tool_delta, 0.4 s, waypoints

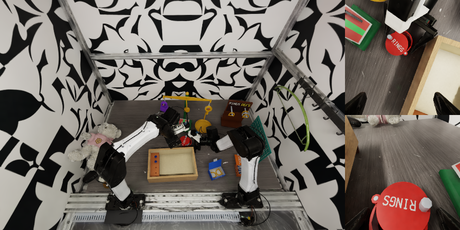R 98 873 470, -90 38 20, 22 0 98, 87. L 12 738 420, 33 92 21, 39 7 -92, 88. Camera 903, 0 78 62, 100 0 0

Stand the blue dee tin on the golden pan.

R489503500496496502501 L493478483512499484501
